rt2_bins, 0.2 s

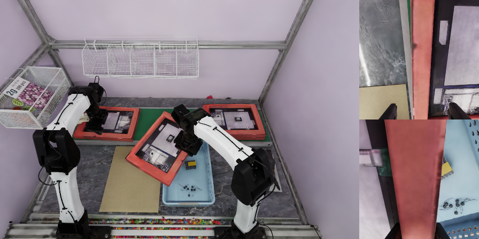R 296 -90 153, 6 11 -99, -49 -86 -13, 31. L 438 317 129, 8 9 -99, 100 -5 7, 57. Camera -108 -61 873, 63 0 -78, 0 -100 1

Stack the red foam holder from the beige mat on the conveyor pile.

0 142 97 123 125 132 99 255 128 128 128 128 128 128 99
